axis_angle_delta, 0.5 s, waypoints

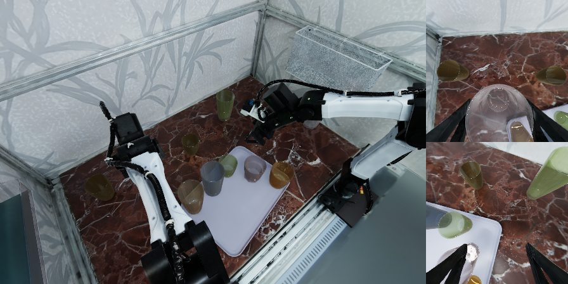R 354 -145 154, 54 28 -80, 45 -89 -1, 94. L 465 250 201, 56 -3 -83, -4 -100 0, 83. Camera 46 284 759, 47 -37 -80, -61 -79 0

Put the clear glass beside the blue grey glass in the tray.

right position: 16.6 -6.7 2.5; rotation: 0.16 -0.53 -0.83 19.8; gripper: 9.5
left position: -18.7 -8.5 7.5; rotation: -0.01 -0.20 -0.98 3.3; gripper: 7.8
